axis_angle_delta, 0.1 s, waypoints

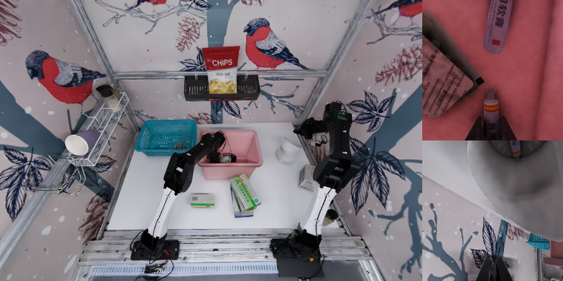R 511 -402 218, 51 43 -74, -75 64 -14, 4. L 391 19 25, -10 -22 -97, -99 -2 11, 15. Camera -122 61 886, 65 0 -76, -1 -100 0

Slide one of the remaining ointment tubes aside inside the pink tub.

right position: 0.0 0.0 0.0; rotation: -0.61 -0.58 0.54 0.4
left position: -0.5 0.1 0.1; rotation: 0.11 0.94 -0.32 0.6; gripper: 1.1
